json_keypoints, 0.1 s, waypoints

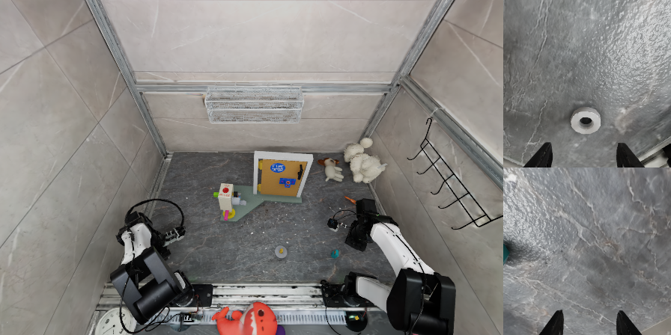R 190 -361 64, 14 -15 -98, 84 -50 20, 44. L 142 420 49, 1 1 -100, -79 -61 -1, 51. Camera -120 63 901, 64 0 -77, 0 -100 0
{"right": {"points": [172.8, -343.5, 181.4, 162.8, -345.5, 57.6, 216.6, -377.2, 70.2]}, "left": {"points": [140.6, 419.6, 169.0, 113.7, 398.8, 48.6, 169.6, 442.1, 49.5]}}

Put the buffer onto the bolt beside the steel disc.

{"right": {"points": [152.2, -339.2, 185.0, 125.5, -332.1, 64.0, 184.7, -356.1, 66.4]}, "left": {"points": [140.4, 419.6, 169.3, 114.0, 399.1, 48.8, 169.3, 442.0, 49.7]}}
